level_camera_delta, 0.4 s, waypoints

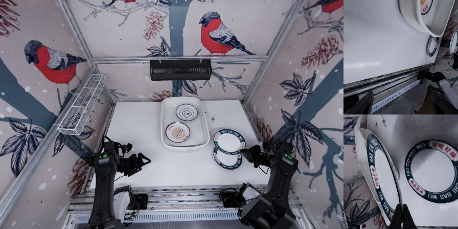R 383 726 340, -43 65 63, 40 76 -51, 4. L -148 725 266, 68 69 25, 66 -72 21, 79. Camera 889, 0 77 64, 100 1 0

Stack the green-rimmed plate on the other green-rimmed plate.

R518545481481500491496 L501498498499500499501
